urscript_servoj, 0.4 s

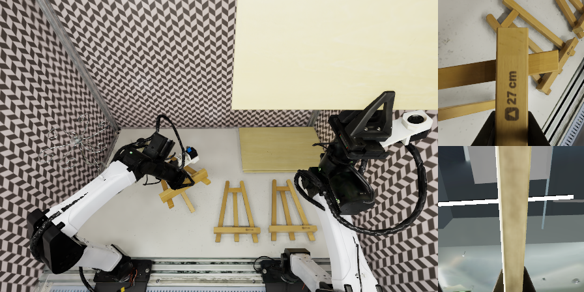R joints 0 60 68 81 0 90, 140 -304 688, 5 -1 100, 100 0 -5, 9. L joints -33 83 78 -56 25 9, 256 58 226, 12 -59 -80, -77 -57 30, 20. Camera -110 -59 881, 63 1 -78, 0 -100 -1
servoj([-0.0052, 1.0554, 1.1851, 1.4052, 0.0038, 1.5749]) # right
rq_move(232) # right
servoj([-0.5794, 1.4552, 1.3684, -0.9842, 0.4325, 0.1634]) # left
rq_move(199) # left

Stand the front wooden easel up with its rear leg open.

rq_move(255) # right
servoj([-0.4235, 1.6772, 1.6704, -1.2786, 0.7257, 0.3566]) # left
rq_move(255) # left
